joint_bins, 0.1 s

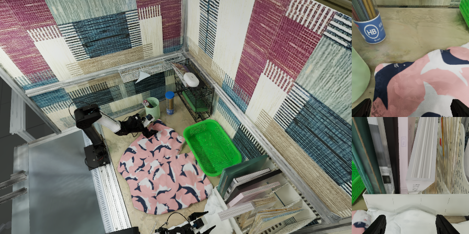R joints -15 88 22 63 -12 0, 400 -369 164, 100 -3 -6, -3 -100 -1, 62. L joints -2 88 24 36 -4 -1, 383 303 64, 87 4 -49, 4 -100 -1, 94. Camera 199 -425 1152, 27 54 -80, 90 -44 0

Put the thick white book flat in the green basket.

129 139 138 130 129 129 169 128 128 128 128 128 128 255
